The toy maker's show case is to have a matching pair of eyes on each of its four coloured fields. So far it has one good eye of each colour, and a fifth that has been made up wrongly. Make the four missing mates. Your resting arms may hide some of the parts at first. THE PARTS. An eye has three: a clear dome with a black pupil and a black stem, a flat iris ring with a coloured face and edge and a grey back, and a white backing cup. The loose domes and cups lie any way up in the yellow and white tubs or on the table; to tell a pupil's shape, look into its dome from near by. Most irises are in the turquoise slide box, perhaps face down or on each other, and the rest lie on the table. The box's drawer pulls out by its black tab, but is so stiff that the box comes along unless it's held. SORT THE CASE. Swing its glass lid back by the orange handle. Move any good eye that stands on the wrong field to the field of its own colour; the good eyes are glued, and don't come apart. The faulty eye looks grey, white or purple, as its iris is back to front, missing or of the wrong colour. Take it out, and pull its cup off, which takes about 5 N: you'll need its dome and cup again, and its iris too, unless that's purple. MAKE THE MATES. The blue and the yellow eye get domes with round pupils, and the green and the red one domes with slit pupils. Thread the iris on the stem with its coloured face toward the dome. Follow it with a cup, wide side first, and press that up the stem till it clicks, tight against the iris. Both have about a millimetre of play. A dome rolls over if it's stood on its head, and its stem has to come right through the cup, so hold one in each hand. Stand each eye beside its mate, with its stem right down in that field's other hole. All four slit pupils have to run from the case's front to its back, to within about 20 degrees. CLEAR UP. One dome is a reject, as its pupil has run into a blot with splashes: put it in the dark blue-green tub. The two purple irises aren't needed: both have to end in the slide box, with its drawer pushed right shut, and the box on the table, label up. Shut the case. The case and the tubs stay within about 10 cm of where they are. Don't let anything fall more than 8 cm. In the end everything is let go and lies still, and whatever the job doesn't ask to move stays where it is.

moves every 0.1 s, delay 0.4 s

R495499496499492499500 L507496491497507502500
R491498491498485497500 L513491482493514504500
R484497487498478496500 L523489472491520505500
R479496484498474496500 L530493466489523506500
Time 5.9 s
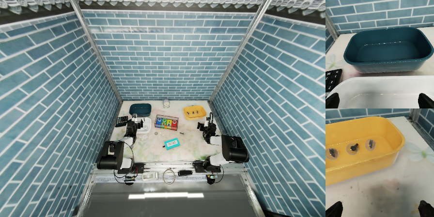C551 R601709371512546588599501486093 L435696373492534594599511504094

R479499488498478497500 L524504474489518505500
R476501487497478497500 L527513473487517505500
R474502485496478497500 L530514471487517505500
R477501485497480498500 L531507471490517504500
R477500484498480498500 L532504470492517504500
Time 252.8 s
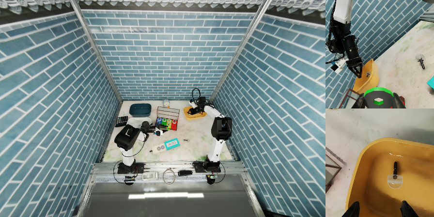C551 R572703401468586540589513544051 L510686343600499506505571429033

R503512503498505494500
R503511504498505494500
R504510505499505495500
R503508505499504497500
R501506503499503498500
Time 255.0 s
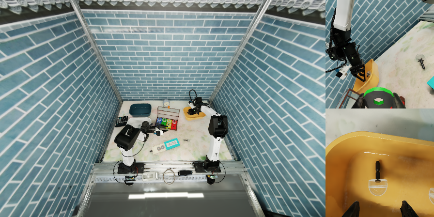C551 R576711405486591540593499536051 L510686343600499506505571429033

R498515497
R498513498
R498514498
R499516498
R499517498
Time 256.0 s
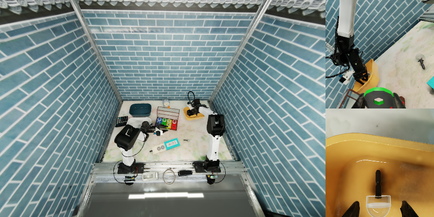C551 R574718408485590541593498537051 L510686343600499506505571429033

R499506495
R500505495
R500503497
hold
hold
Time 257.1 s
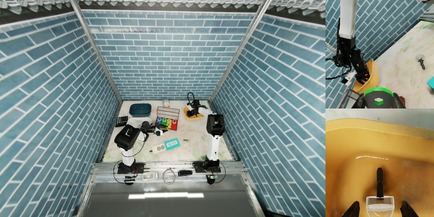C551 R574721406485591539593499537050 L510686343600499506505571429033

R500499500500500500484
R500499500500500500484
R500499500500500500492
R500499500500500500492
R500499500500500500492
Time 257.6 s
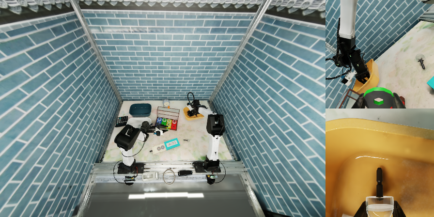C551 R574721406485591539593499537030 L510686343600499506505571429033

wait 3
R500487502 L499499501493499499490
R500474503 L498499502485497499490
R497461501504493502490 L497499503478496498490
R495451500509486503490 L496498504474495498490
R491448493512480505490 L497498506472494498490
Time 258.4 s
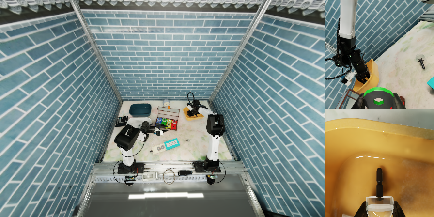C551 R574721406485591539593499537030 L510686343600499506505570429033

R487442489515477506490 L497498507471494498490
R484444484516475506490 L497500508470493499490
R480449482517474506490 L497503508468494499490
R474455480517474507490 L497504509467494499490
R471458478518474507490 L497505509467494499490
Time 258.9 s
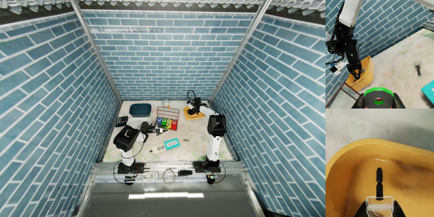C551 R572711406479589541588499547030 L509685344599498510510554416033

R467460476519474507490 L497504509467493499490
R465460475520473508490 L497503510468493499490
R472466484517479506490 L498504508475495500490
R470469483517479507490 L498505508476495500490
R469471480517479507490 L499504509475495499490
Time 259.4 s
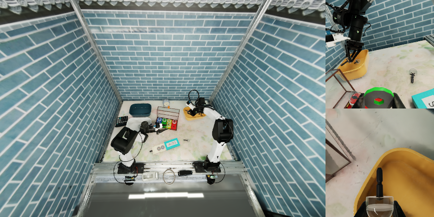C551 R566699397462581544573497569030 L509684346599500517516524404033

R473476481514483506490 L499501509480496499490
R470473479516481506490 L500499510479495499490
R467472478518480507490 L500497511477495499490
R473476481515483506490 L500496510481496499490
R470476478516481507490 L500497509480496498490
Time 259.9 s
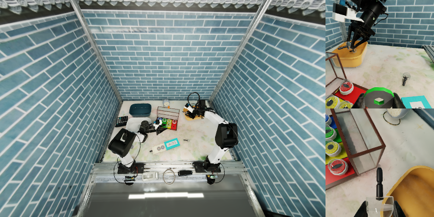C551 R558693389448573544557492582030 L508684347598505521522499402033

R468476477517479508490 L500499510477495499490
R474480480515483507490 L500499509481496499490
R471480477516481507490 L501496510480495499490
R469480476517479508490 L501496510478495498490
R465483472519476508490 L501497510474494498490
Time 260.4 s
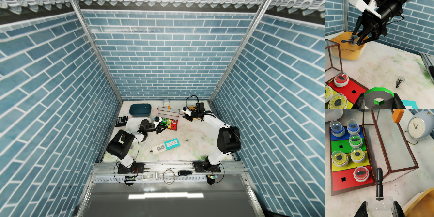C551 R547690379435565540539484591030 L508684349597509525526475407033

R465483472519476509490 L502496509474494498490
R474483480516481508490 L501497508480496499490
R478483484516482508490 L502497507481496499490
R480484486515483508490 L502498507482496499490
R480487484514483507490 L502497506482496498490
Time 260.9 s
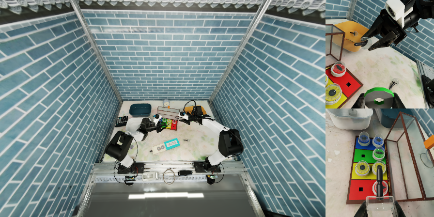C551 R537690369424557531519475595030 L508684351595514527531452418033

R484489486511486506490 L502496505486497498490
R487491489510487506490 L502495505488497498490
R489494490509488506490 L502495505489497499490
R489497490509488506490 L502493506490498499490
R489500489507488505490 L502493506491498499490
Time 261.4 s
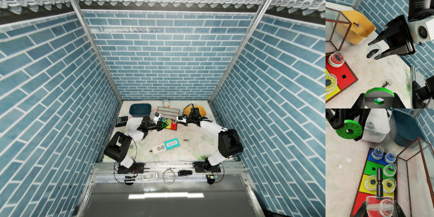C551 R529689364416550522503463593030 L508684353594520528534435432033

R489501490507488505490 L502493505490498499490
R490500491506490505490 L502494504492498499490
R493498493505492504490 L502494505487497498490
R495497494503494504490 L503494506482496498490
R496497495502495504490 L503494506485496498490
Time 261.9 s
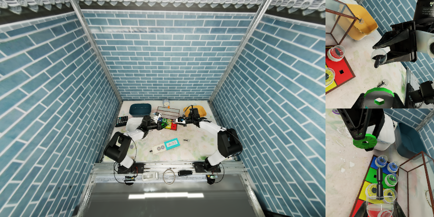C551 R526688362412545517495456589030 L508685353593523528535427442033

R497497495501496503490 L503494504490497498490
R497497495501496503490 L502495503494499499490
R498498496501497503490 L501495503497499499490
R498499497 L501494503
L501493503
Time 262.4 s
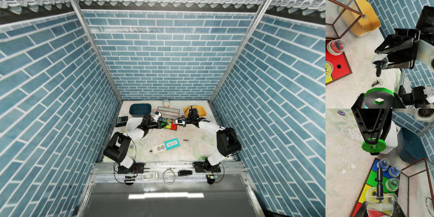C551 R525689361411543514491452587030 L508684354593526527536418455033

L501493503
L501494503
L500497502
hold
hold
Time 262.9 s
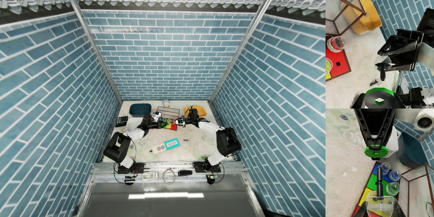C551 R524688360409540512490451587030 L509684354592527527536416459033

hold
L504502501
L507503501
L509504502
L511504503
L511506504
L511507505
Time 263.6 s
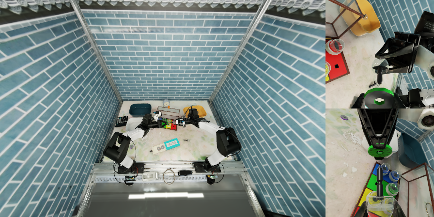C551 R524688360409540512490451586030 L509683355593526528536416459033

L509508505
L507506505
L504505504
L503504503
L503504503
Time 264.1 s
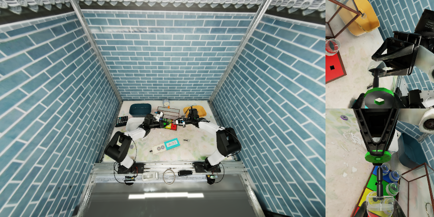C551 R524688360409540512490451586030 L512683354593526527536416459033

L503505503
L503504503
L503504502
L502502501
hold
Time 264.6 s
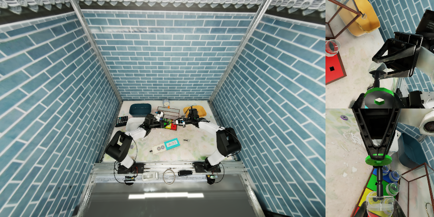C551 R524688360409540512490451586030 L513684355592526528536416459033

hold
hold
hold
hold
L499501501
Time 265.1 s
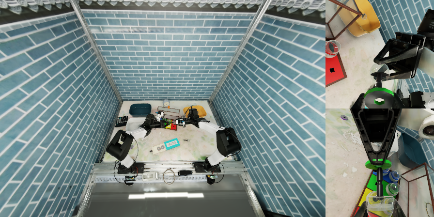C551 R524688360409540512490451586030 L514684355593526528536416458033

L499500502
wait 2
L499501500
L498502500
L498502500
L499502500
L500502499
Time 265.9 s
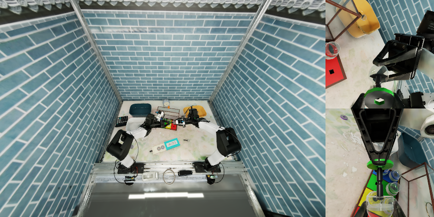C551 R524688360409540512490451587030 L514684356593526528536416458033

L500502498
L500502499
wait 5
L500500499
L501499500
L502499500
L503499501
L503499502
L504499503
L505499502
L505498502
L506498502
L506499502
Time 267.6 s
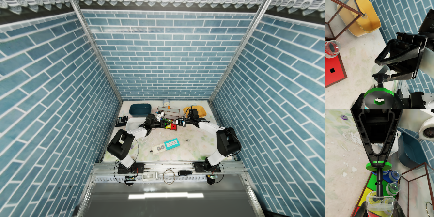C551 R524688360409540512490451587030 L514685356593526527536416459033

L507499503
L507499503
L509500504
L510500504
L509500504
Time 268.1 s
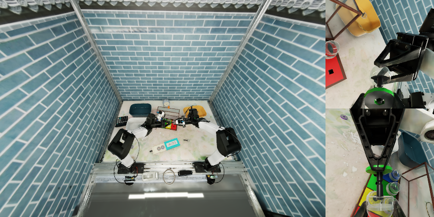C551 R524688360409540512490451587030 L516685356593527526536416459033

L509499504
L509499504
L509499504
L506498504
R500498500 L505498503
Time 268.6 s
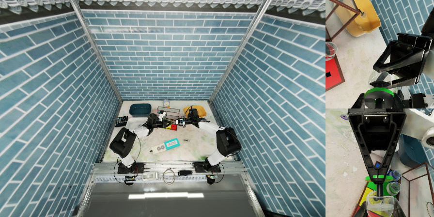C551 R524688360409541512490451587030 L518686357593527526536416459033

L503497503
R500498500 L503497503
L502497502
L502497502
L502497502
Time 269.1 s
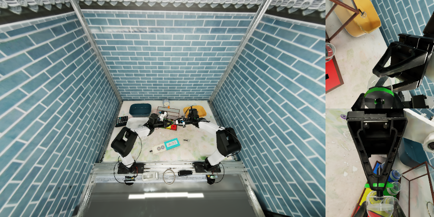C551 R524688360410541512490452587030 L520687357593527526536416459033

L501497502
L501497502
L500498502
L500498501
hold
hold
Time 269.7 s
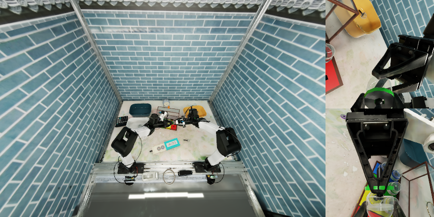C551 R524688360409541512490452587030 L521687358592527527536416459033

L500499500500501500519
L500499500500501500519
L500499500500501500514
hold
L499502499
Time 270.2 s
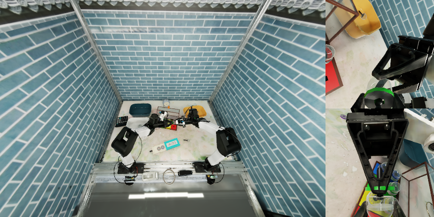C551 R524688360409541512490451587030 L521687358592526528536416459035

L499502499
L488499496
L477497492
L468495489
L461492486
L466494487503505508500
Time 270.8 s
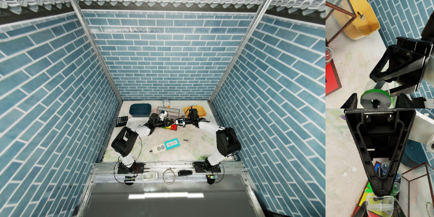C551 R524688360409540512490451587030 L521686358593526527535416458051

L471500488505511514500
L472507490506514520500
L470509491506516522500
L465513489506517523500
L462518487505518524500
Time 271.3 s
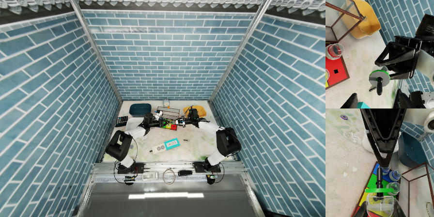C551 R524688360409540512490451587030 L511683357592526528536417458051

L459524486503519525500
L458529485501519525500
L455531483500519526506
L453529483501518526506
L453528485502518526500
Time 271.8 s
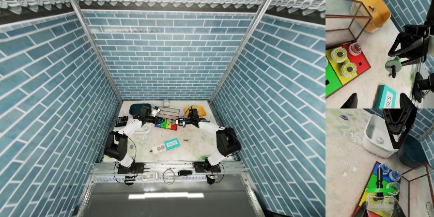C551 R524688360409540512490451587030 L499681361587546519548436440051

L452527486502518526500
L453528487502518526500
L453528487501518526500
L454528488501518525500
L455527489501518525500
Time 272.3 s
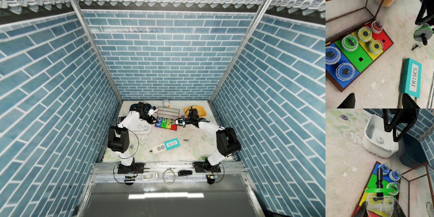C551 R524688360409540512490451587030 L484688363573568509551456426057

L457528490502518525500
L460528491502517525500
L470521489500513519500
L473521490499511517500
L476521490499510516500
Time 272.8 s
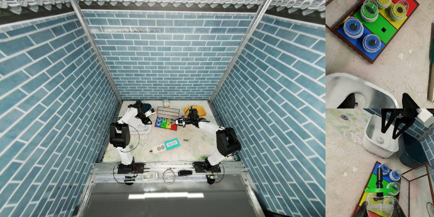C551 R524688359409540512490451587030 L469696365552585505544478413057

L477523490499509516500
L482520488497507512500
L486520488496506511500
L488518488496506510500
L489519487496505510500
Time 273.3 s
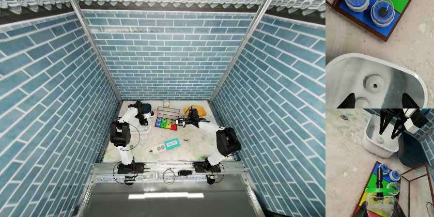C551 R524688359409540512490451587030 L460702367533594506534494406057

L490519486496505509500
L492518486496505509500
L493517486496506509500
L493516486496505508500
L494513486495504506500
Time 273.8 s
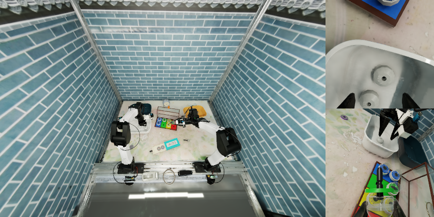C551 R524688359409540512490451587030 L455707368522597508529501404057

L495511485494502504500
L496509485494501503500
L497509484494501503500
L497509484493501503500
L497509483493501502500
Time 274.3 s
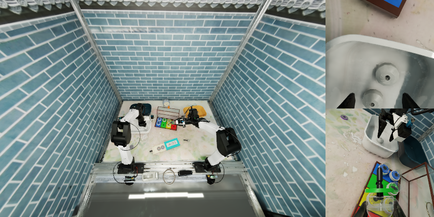C551 R524688359409540512490451587030 L454710368516598509524505403057

L498507486494501502500
L498505488495501501500
L499502492496500501500
L500501495
L500501497
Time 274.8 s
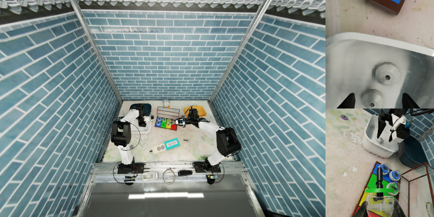C551 R524688359409540512490451587030 L453711367515599508524505403057

hold
hold
hold
L501507501500500500500
L502515501500501500500
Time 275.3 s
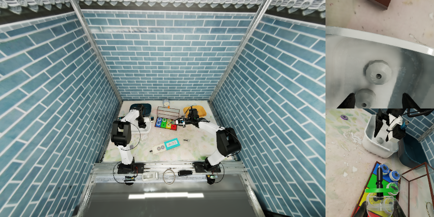C551 R524688359409540512490451587030 L453712364514599504523501403057

L502521502
L502520505
L502515508503501499500
L502508509505501499500
L503506508504501499500
L503507507504501499500
L503507508504501499500
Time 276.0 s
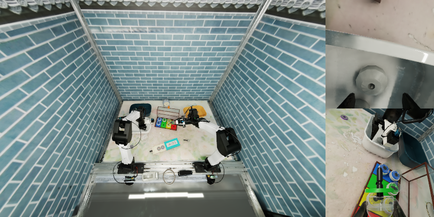C551 R524688359409540512490451587030 L453718362513599500522497403057

L502509507503501499500
L502509507
L502507506
L502504505
L502501505
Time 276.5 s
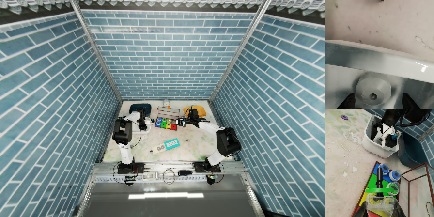C551 R524688359409540512490451587030 L453721363513599502522499402057

L502500506
L502500505
L502500504
L502500503
hold
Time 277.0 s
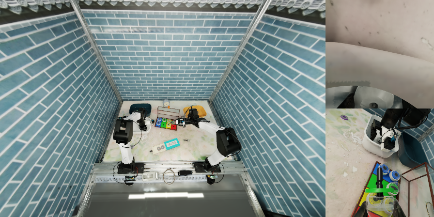C551 R524688359409540512490451587030 L453723364514599502522499402057

hold
hold
hold
L500500499500500500492
L500499500500500500492
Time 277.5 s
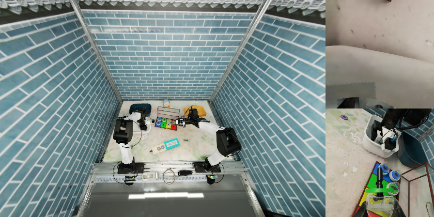C551 R524688359409540512490451587030 L454723365514599504521501402057

L500500499500500500484
L500499500500500500484
L500500500500500500484
L500500500500500500484
L500499500500500500492
L500500500500500500492
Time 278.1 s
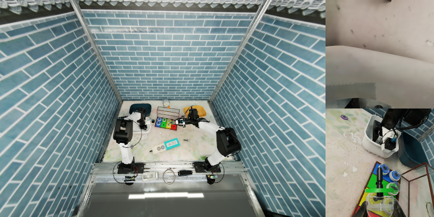C551 R524688359409540512490451587030 L454724365514599504521501402044

L500500500500500500492
hold
L500499500
L500500500
L501487501
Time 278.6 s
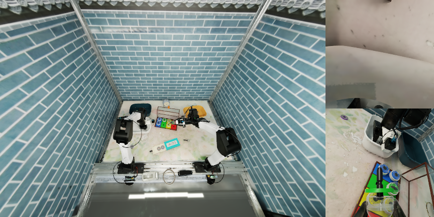C551 R524688359409540512490451587030 L454724365514599504521501402040

L501474502
L503460502500497493490
L506448502501495486490
L510445497500492480490
L513443494500491477490
L519446493500490475490
L526450492500490474490
L531453491500489473490
L534455491500489473490
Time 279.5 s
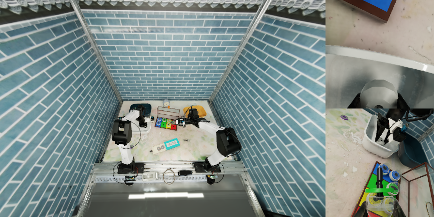C551 R524688359409540512490451587030 L456713365525597503523497403040

L536460490499488472490
L539464491499489472490
L541467493500488472490
L545467494502489472490
L546467496503489472490
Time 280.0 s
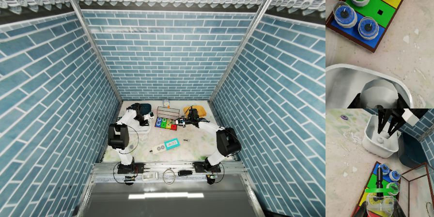C551 R524688359409540512490451587030 L466699362551586506532488406040

L546466500504489472490
L545467503504489471490
L544467504504489471490
L542467506505489470490
L538465509506489472490
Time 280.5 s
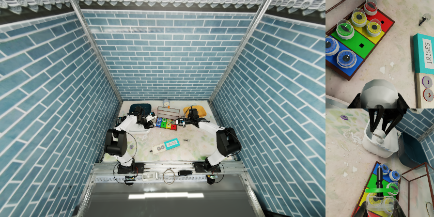C551 R524688359409540512490451587030 L480694355572568511538474411040

L529463513508491477490
L524461515509491478490
L521461514509492479490
L519466510508493481490
L516468509508494483490
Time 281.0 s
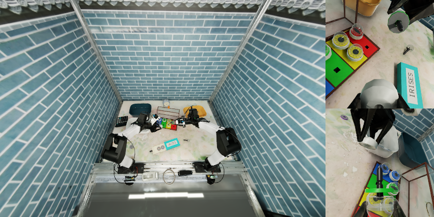C551 R524688359409540512490451587030 L494694351585549517540460417040

L513471511508493485490
L510476512507493486490
L509479512506493487490
L509480511506492486490
L509479510507492486490
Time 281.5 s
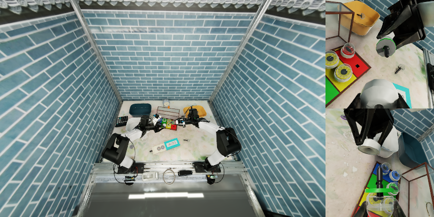C551 R524688359409540512490451587030 L503689351592532524537453420039

L506479510507493489490
L502477511507494492490
L499476511508495494490
L499480509507496495490
L499482508507496495490
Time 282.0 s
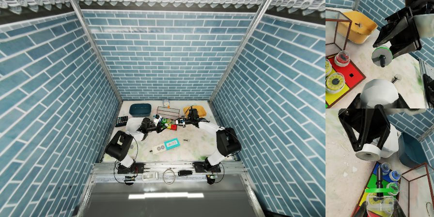C551 R524688359409540512490451587030 L507689352594520529535448422039

L499483508506496496490
L499485507505497497490
L499490504504498498490
L499492503503499498490
L499493502
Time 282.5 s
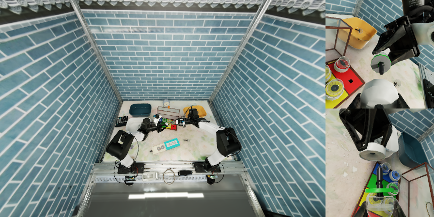C551 R524688359409540512490451587030 L508686353594516532535449422039

L499496501
L500498500
hold
hold
L504500501
